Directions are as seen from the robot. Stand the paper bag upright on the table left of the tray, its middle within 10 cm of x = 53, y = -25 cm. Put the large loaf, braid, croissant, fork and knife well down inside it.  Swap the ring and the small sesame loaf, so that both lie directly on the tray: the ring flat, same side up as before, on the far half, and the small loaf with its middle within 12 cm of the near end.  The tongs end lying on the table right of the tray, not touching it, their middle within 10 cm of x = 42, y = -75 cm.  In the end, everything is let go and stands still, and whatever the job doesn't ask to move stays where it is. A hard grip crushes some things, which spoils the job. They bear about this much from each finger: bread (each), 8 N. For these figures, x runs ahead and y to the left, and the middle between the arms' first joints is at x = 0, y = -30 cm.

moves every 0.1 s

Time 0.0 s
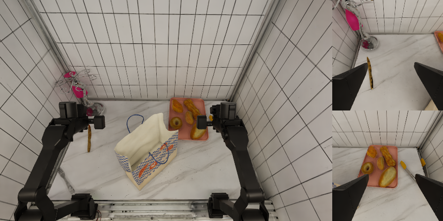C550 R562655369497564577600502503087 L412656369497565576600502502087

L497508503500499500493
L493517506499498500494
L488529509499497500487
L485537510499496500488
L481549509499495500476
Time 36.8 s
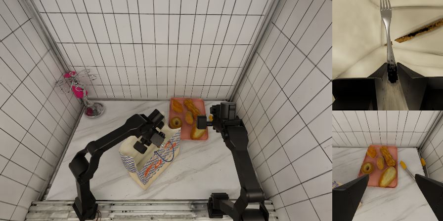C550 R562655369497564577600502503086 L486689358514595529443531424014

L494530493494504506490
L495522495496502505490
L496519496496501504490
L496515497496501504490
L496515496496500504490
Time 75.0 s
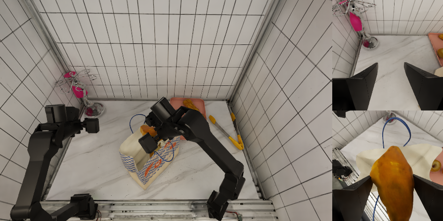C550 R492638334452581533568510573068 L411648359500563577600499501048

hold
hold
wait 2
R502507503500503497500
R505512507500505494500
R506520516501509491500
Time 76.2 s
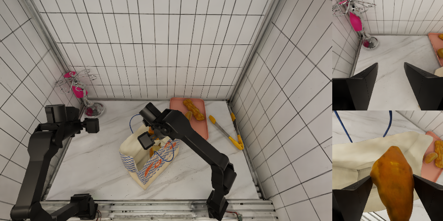C550 R495654346482588543581489558068 L411648359500563577600499501048

R502530508499503486500
R500530505498500486500
R499529502498498486500
R498529501498497486500
R497530499497497487500
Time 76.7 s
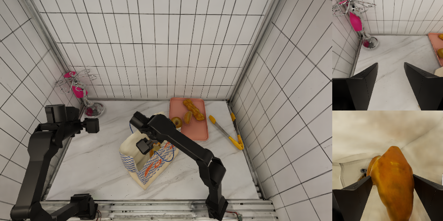C550 R494668348503591541576472559068 L411648359500563577600499501048

R497531499496497488500
R498532499496498489500
R499532500497499491500
R500532502499501494500
R501531504500501496500
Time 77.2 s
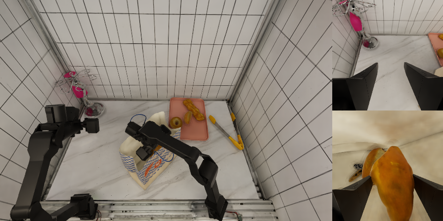C550 R494684347516592537569463562068 L411648359500563577600499501048

R502525504501501498500
R502518503
R501509502
R500503501
hold
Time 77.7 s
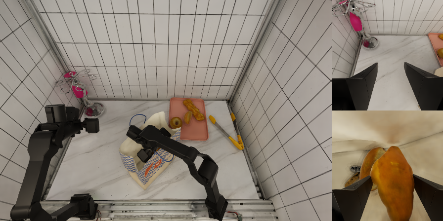C550 R494690348517591537569462561068 L411648359500563577600499501048

hold
R500500500500500500518
R500499500500500500518
R500499500500500500510
hold
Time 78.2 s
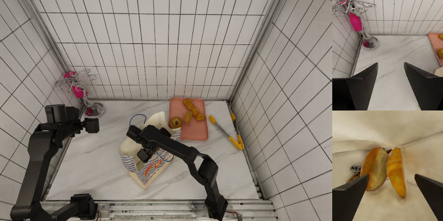C550 R494690348517591537569462561085 L411648359500563577600499501048

hold
hold
R495492500501500504500
R490484501502499508500
R485474499502498513500
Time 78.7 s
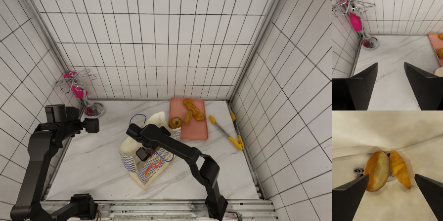C550 R492686349510591539572466561085 L411648359500563577600499501048

R484469497502497516500
R482463494502497519500
R482461493502498521500
R483461493502497521500
R484462493502496520500
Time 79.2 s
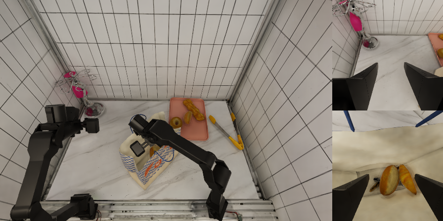C550 R484669346481589542577487563085 L411648359500563577600499501048

R485457492503495520500
R485453489503494521500
R494460496503496517500
R502470504503498512500
R517481518503500505500
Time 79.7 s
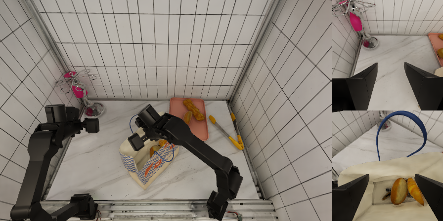C550 R481649346452576544573507568085 L411648359500563577600499501048

R526486529504502501500
R536489540506502498496
R540490546507502497500
R542490551508503498495
R541490553508504499500
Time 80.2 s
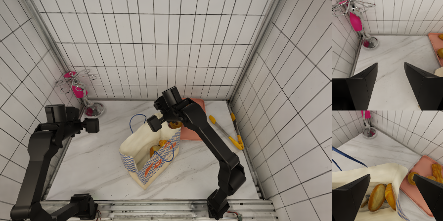C550 R500643368456571555577498564080 L411648359500563577600499501048

R539495555508505500500
R538498556508505499500
R537513554505504498500
R535525552502503496500
R533538547498501495500
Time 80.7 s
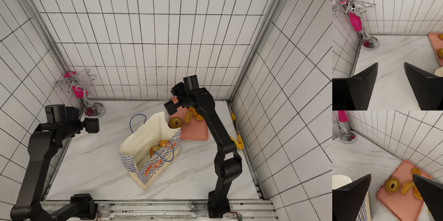C550 R519649395463567564581490558078 L411648359500563577600499501048

R532544543496500496500
R531548538495500497500
R531550535495500497500
R533552532495500498500
R534552531496499499500
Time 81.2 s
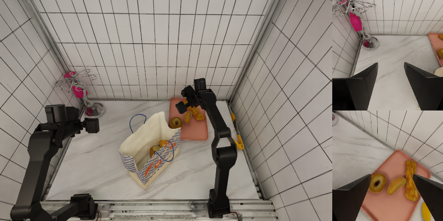C550 R535673413466574558581491559078 L411648359500563577600499501048

R536552529497500499500
R537551528497500499500
R538551526
R540550524500500501500
R536545520501501502500
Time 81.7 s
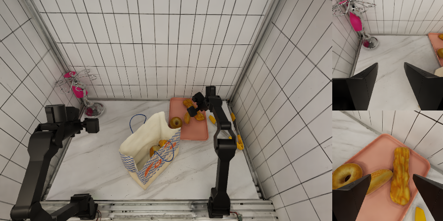C550 R554699426466575556581493558078 L411648359500563577600499501048

R531541516
R521532511500501501500
R515526508
R507514504
R502505502
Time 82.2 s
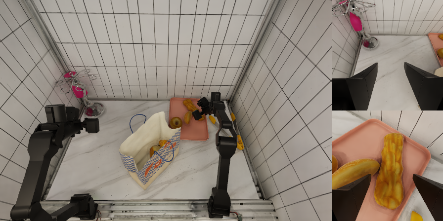C550 R563712430466575557582494557078 L411648359500563577600499501048

hold
hold
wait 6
R501502499499501501500
R500504498499502501500
R501505498
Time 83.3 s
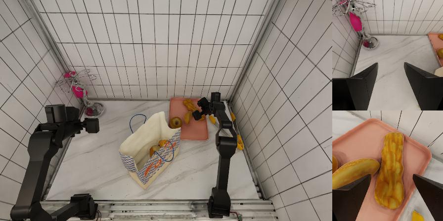C550 R563713430466575556582495556078 L411648359500563577600499501048

R501504498
R501503498499501499500
R501503498
R501503498499502499500
R500503499
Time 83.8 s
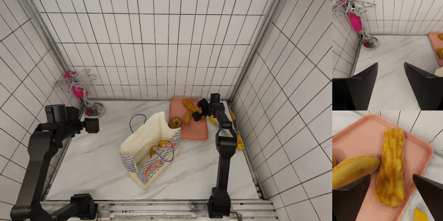C550 R563714428468576556583495555078 L411648359500563577600499501048

R500503499
R500503498499502500500
R501503498
R501503499
R501503499499501500500
